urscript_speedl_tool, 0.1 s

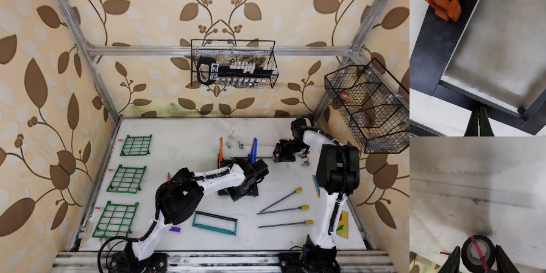R 345 867 581, -34 92 18, -2 19 -98, 39. L 136 856 389, 1 99 16, 88 -9 47, 1. Camera 898, 0 77 63, 100 0 0

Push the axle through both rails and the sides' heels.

speedl(in_tool([0.000, 0.000, 0.000, -0.02, 0.00, 0.01]), a=5) # right
rq_move(163) # right
speedl(in_tool([0.000, 0.000, 0.000, 0.00, 0.00, 0.00]), a=5) # left
rq_move(250) # left
